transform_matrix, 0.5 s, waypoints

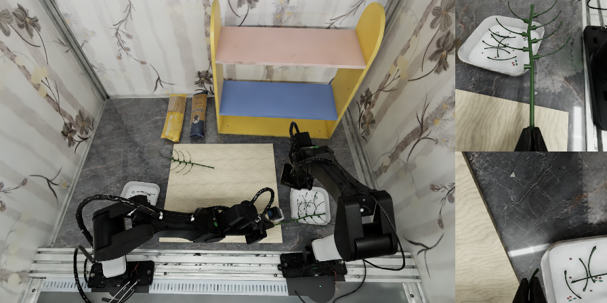R 256 -270 64, 12 8 -99, -34 -93 -12, 3. L 116 -178 61, 12 -80 -59, -99 -14 -2, 4. Camera -123 -50 894, 54 0 -84, -4 -100 -3
right matrix: 0.933 -0.340 0.119 0.256 -0.351 -0.933 0.085 -0.270 0.082 -0.121 -0.989 0.064; gripper: 0.003
left matrix: 0.068 -0.990 0.124 0.116 -0.590 -0.141 -0.795 -0.178 0.805 -0.019 -0.593 0.061; gripper: 0.004

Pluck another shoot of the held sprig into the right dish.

right matrix: 0.930 -0.348 0.117 0.214 -0.359 -0.929 0.088 -0.312 0.078 -0.123 -0.989 0.037; gripper: 0.017
left matrix: 0.067 -0.991 0.118 0.115 -0.592 -0.134 -0.795 -0.177 0.803 -0.017 -0.596 0.060; gripper: 0.000
